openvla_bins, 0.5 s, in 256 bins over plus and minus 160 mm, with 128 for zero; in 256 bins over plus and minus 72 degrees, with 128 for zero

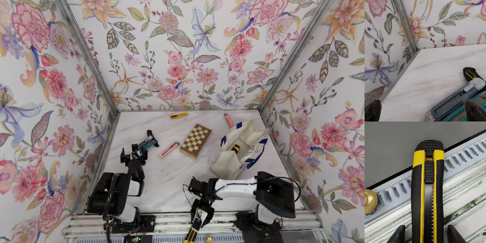R 74 488 740, -32 93 20, -88 -36 30, 50. L -284 156 876, -37 -65 66, 91 -10 41, 96. Camera 899, 1 -63 -77

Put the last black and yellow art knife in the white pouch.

128 129 128 128 128 128 41 128 128 128 128 128 128 255
